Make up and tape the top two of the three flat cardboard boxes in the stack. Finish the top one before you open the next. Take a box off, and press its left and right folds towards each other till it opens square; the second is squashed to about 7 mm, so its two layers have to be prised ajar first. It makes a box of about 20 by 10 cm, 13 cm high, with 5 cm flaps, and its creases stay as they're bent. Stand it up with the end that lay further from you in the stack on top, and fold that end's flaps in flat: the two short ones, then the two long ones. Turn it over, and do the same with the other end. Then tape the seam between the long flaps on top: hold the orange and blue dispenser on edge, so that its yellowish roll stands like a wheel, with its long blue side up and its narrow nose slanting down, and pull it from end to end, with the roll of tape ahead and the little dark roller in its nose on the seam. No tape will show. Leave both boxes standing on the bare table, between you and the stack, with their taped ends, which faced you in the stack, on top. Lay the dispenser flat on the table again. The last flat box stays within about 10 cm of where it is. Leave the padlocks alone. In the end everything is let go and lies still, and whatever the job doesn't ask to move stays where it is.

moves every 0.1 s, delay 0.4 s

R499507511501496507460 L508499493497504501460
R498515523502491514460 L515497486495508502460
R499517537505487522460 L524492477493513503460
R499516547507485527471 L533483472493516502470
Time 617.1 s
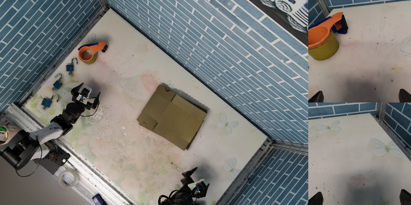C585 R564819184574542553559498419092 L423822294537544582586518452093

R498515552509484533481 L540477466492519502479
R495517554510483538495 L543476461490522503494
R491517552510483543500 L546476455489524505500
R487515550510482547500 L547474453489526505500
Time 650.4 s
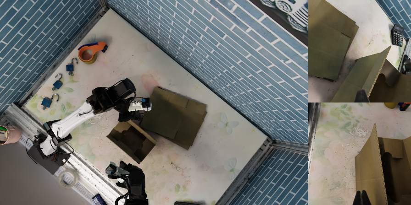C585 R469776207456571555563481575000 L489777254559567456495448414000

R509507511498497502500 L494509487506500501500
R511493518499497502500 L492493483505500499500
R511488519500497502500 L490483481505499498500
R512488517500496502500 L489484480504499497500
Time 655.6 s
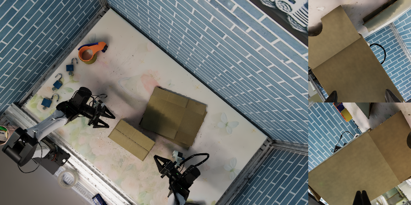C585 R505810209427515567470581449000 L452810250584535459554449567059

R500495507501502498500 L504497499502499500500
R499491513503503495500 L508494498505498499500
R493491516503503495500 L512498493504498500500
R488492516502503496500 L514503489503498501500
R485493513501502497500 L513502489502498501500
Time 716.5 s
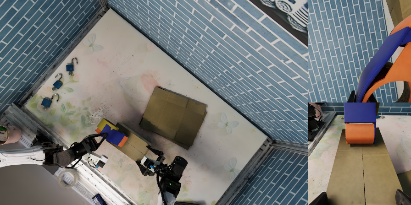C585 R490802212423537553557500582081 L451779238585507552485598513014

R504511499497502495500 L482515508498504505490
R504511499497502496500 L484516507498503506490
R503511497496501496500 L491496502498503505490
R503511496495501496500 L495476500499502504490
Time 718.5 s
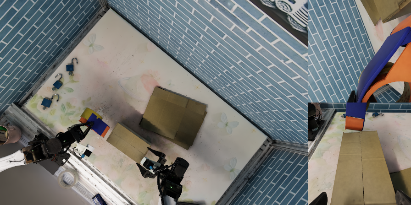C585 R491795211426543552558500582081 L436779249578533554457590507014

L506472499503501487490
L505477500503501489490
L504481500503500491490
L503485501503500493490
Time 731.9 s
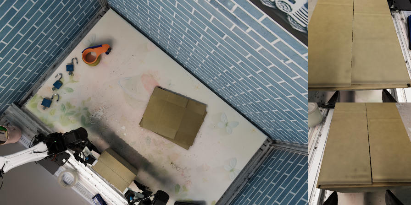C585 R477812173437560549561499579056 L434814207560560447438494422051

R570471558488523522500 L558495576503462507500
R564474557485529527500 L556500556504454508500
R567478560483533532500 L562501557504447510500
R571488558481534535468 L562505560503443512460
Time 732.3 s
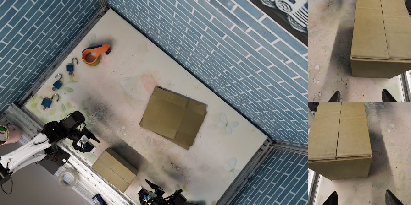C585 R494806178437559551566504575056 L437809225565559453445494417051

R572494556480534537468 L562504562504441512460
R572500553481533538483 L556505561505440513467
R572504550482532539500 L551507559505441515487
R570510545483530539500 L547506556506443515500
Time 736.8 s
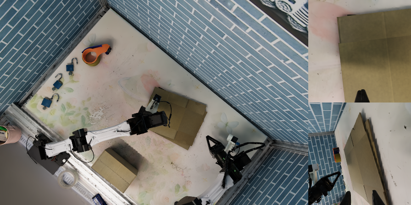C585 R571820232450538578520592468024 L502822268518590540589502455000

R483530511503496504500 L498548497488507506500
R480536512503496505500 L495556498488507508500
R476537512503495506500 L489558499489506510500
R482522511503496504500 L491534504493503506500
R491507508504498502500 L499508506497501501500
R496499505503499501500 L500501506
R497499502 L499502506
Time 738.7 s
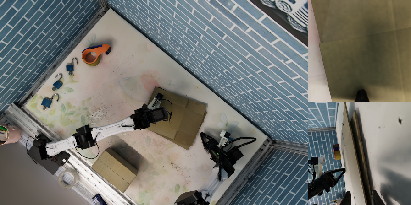C585 R566831236445531578517595474024 L503834268517594529586500449000

L499501498
L499501498
hold
L499501498
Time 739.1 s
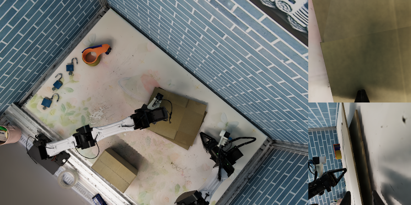C585 R565831236445530578517595475024 L502835268517594529586500449000

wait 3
R499498500
R498497500498500500500 L499501500
R497496501499499500500 L499502500
R497494503 L499502500
R499494503 L499502500
R500494503 L499502500
R502494502501500497500 L499502499
R503495502502500497500 L499502499
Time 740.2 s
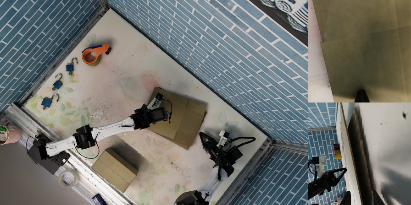C585 R564831236444531577516595474024 L502835268517594529586500449000

R503494502502500497500 L499502499
R503494502502500497500 L499502500
R503494502502500497500 L499502500
R503494502 L499502500
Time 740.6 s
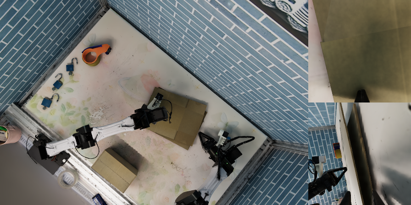C585 R563831236444531576516595473024 L502835268517594529586500449000

R503495502 L499502500
R502496501 L499502499
R501498501 L499502500
R501498501 L499502500
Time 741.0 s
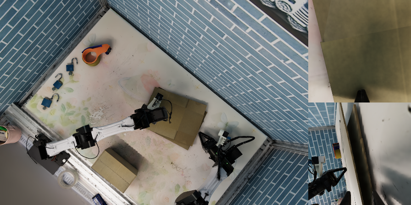C585 R564831236444532576517595473024 L502835268517594529586500449000

L499502500
L499502499
L499502499
L499502500
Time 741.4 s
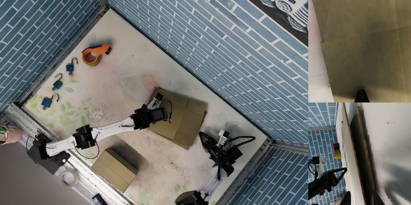C585 R564830236444532577518595474024 L502835268517594529586500449000

R492499505500498500500 L499502500
R483500510500496500500 L499502500
R476499515501494501500 L499502499
R472497518501493501500 L498503499
R481480514507495502500 L499476499500500497500
R490462510512498504500 L501450500501500494500
R496456503513500507500 L500448500501501493500
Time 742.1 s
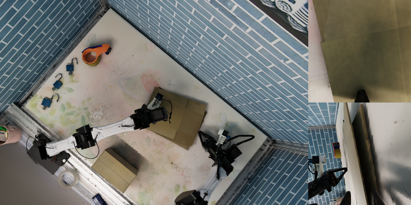C585 R562830238443532576519595474024 L502835268517594529586500449000

R499455498513500509500 L503446501502502491500
R500470497509500508500 L508445506504505486500
R499487495505500508500 L511446510506507482500
R497499494500500509500 L507449513507510481500
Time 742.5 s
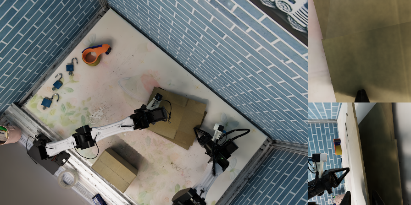C585 R557825242440530575521595479024 L500834267515595528586501449000

R496502493498499510500 L505447517508512478500
R498494495500499507476 L499443519508516476500
R500487497501499505476 L494438520509520475500
R501485498502499504492 L486432521510525473500
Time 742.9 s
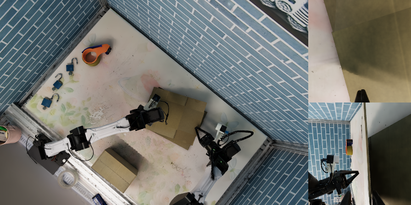C585 R556815243440522577519597488024 L497828265517595526583500445000

R502483498502499504500 L479429521510529471500
R499488494502499503500 L470428520510532471500
R497492492503499502500 L466427519511533470500
R498490488506500495498 L468429513509532472500
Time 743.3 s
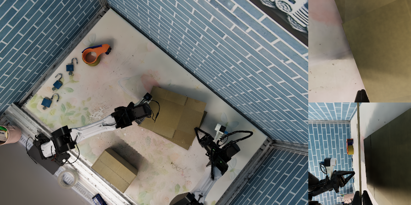C585 R556814243440521577517598486002 L486823267528593522574493434000

R499488486509500489498 L470431505508531474500
R500483483512500485498 L477426501509531474500
R503481481513501483498 L476423498509532474500
R502482478513501484498 L473423497509531475524
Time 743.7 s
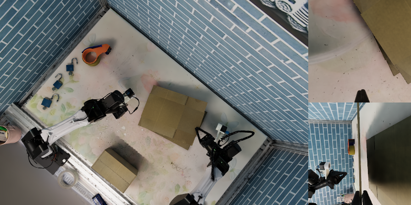C585 R556811243440521577518598487002 L468811273548587513555482418000

R501483478513501485498 L470423497509530475524
R494482477515499484498 L476428495508528475516
R488480476517496484498 L480436492507527475500
R473476474520492481498 L489436476509527474500
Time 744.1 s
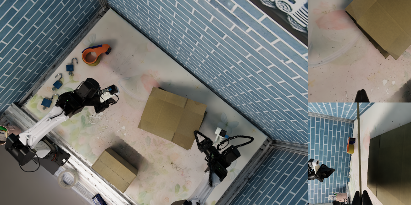C585 R554805238442521579531595497002 L455796276565576501530475408003

R460472472522488479498 L496435464511526474500
R449469469525484478498 L505446449509526475500
R444466468526482477498 L510451439508526475500
R439467469527481477498 L513452434508526475500
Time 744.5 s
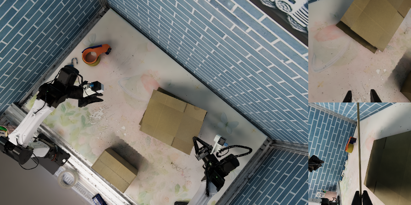C585 R551798232445521581547588509002 L445782277576564488506474404023

R436470468526481477498 L512457434506525476500
R437470468525482478498 L512457441507524475500
R440469469525482479498 L512456444507523474500
R446470471523483479498 L512457445507522475500
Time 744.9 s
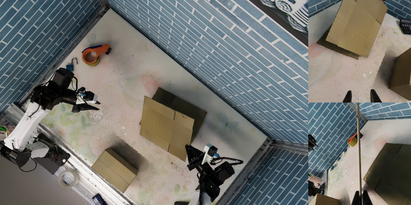C585 R539786223441519578567565535002 L445772265581552472480478404023

R450472475521484480498 L511458447506521475500
R460475480517488485498 L510463457505518479500
R467478484514490489498 L509469466503515482500
R479487490508494495498 L507474477503511485500
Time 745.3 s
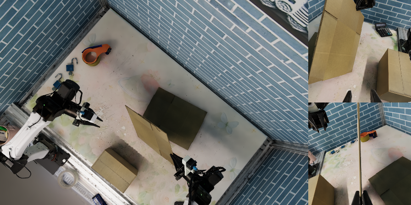C585 R520774215433520571573529561002 L449766246579540454456485411023

R487497495503496500498 L505476483503509486500
R493503499498497504498 L503478489502506487500
R495506500496498506498 L502479492502505488500
R497506500495499507498 L502480493502504489500
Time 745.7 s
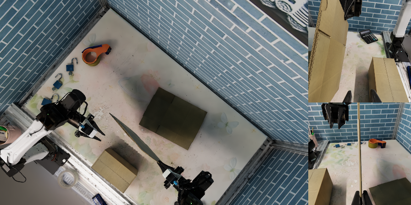C585 R508763209428520566567498574002 L452762234575533442441492419023

R499507501495499507498 L501478493503504489500
R500507501495500507498 L501479494502504490500
R500507501495500507498 L500479494502504490500
R500507502495500507498 L500481495502503491500
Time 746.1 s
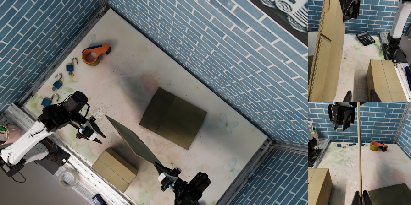C585 R505762208427520565565493576002 L453761232574531440439493421023

R500507502496500506498 L500483496503502492500
R500507502496500506498 L500487498503501494500
R500506501496500506498 L501492500502501497500
R500504501498500504498 L501498501
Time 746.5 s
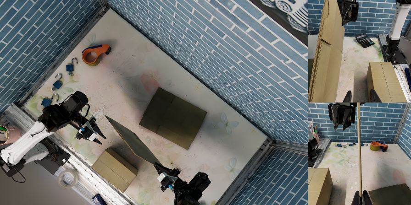C585 R505762208426520565565493576002 L453760231574528438437495422023

R499501500499499503498 L501502501
R499498499 L501506501499499503500
R499497500 L501506501498499503500
R500495500 L501506501498499503500
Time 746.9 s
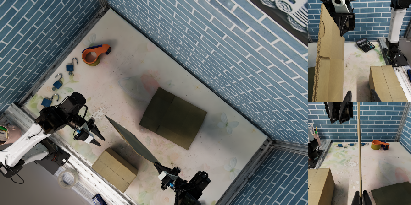C585 R505763208426520564565498576002 L453755230574524438435503424023

R500494500504500498498 L501506501499499503500
R500495500503500498498 L501506501
R500496500 L501506501
R500497500 L500506502
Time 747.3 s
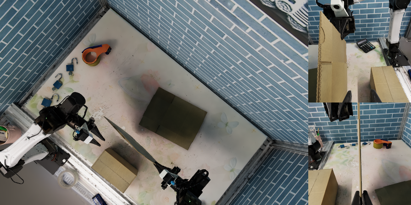C585 R505765208425519563565503576002 L453754230575524438435503424023

R500497500 L500505502
R500497500 L500504502
R500497500 L500503501
R500497499 L500503501
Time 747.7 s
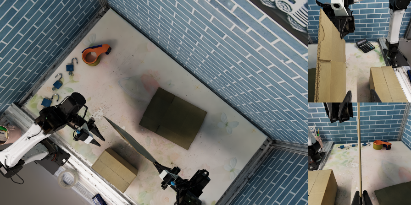C585 R505764208425518563565502576002 L453754230574524438435502424023

R499498499 L500502501
hold
hold
hold
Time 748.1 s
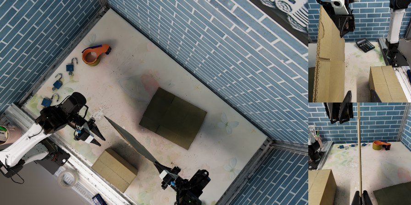C585 R505764208425518564565500576002 L453755230574525438435501424023

R500503500
R500503500
R500503500 L511490502502498499500
R500502500 L523482504504496498500
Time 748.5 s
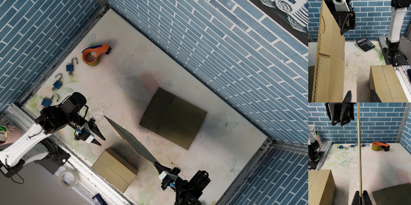C585 R505763208425518564565498576002 L453756230574525438436501423023

R500502500 L541477499503496497500
R500502500 L555473497502496496500
R500503500 L561470492501497495500
R500502500 L563466490502497494500
R500502500 L555469489503497493500
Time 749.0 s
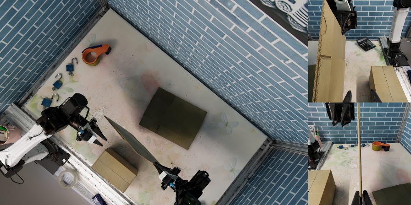C585 R505763208425518564565498576002 L456755230574527439437500423023

R500502500 L547473489503498492500
R501502500 L530482499502500494500
R500502500 L518487508501501495500
R500502500 L513489516502501494500
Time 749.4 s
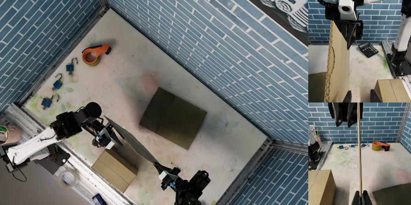C585 R505763208425518564565499576002 L474751224573527437435498424023

R500502500 L509490517502502493500
L493497519503502492500
L478505520504502491500
L472517523504501493500
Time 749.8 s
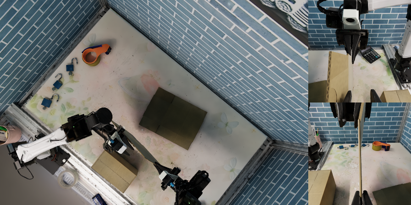C585 R505763208425518564565499576002 L483749222572527436434498425023

L471522524504501494500
L475519521504501494500
L477518517503502494500
L481510511503502493500
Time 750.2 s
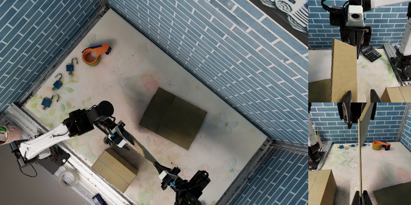C585 R505763208425519564565500576002 L481753227572525435434498425023

L485502508504502492500
L490495503503502492500
L492491500502502493500
L493489498501502494500
